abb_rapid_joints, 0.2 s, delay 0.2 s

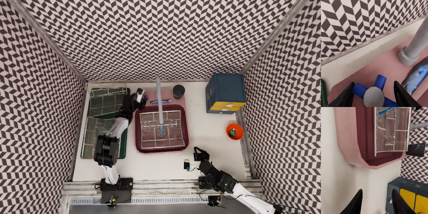R joints 54 26 20 -35 25 -58, 178 -180 127, 74 31 -60, 62 3 78, 42. L joints -12 118 76 12 17 10, 545 143 112, 74 -45 -50, -52 -85 0, 58. Camera 89 27 1150, 35 0 -94, -1 -100 0
T_ROB_R: MoveAbsJ [53.9,25.6,20.1,-34.6,24.6,-58.3], vmax, fine, tool0;
T_ROB_R: g_MoveTo 41.9;
T_ROB_L: MoveAbsJ [-12.3,117.6,75.6,11.5,17.0,10.3], vmax, fine, tool0;
T_ROB_L: g_MoveTo 57.8;

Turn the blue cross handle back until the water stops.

T_ROB_R: g_MoveTo 42.4;
T_ROB_L: MoveAbsJ [-7.0,122.9,86.5,-3.0,37.3,27.7], vmax, fine, tool0;
T_ROB_L: g_MoveTo 42.7;
